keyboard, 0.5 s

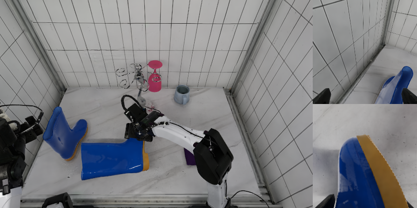R -94 751 448, -32 90 31, 95 32 4, 75. L -475 513 342, -54 34 77, 82 0 57, 92. Camera 886, 0 76 65, 100 0 0

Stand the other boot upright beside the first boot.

R> a64 f11 w18 k5 e3 j18 x41
